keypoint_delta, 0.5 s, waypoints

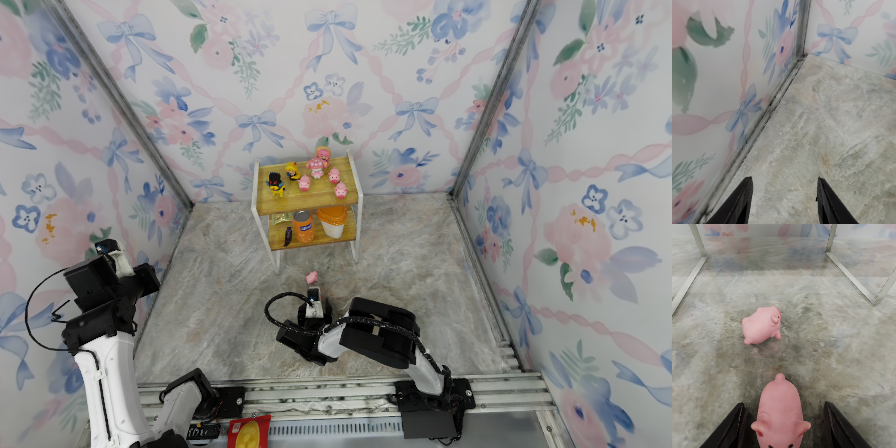R -90 872 366, 1 41 91, 100 -1 0, 54. L -513 610 339, -36 58 73, 90 -1 44, 48. Camera 892, -3 78 62, 100 3 0

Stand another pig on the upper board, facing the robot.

R499500505500502497491504500 L500500500504499502496500498
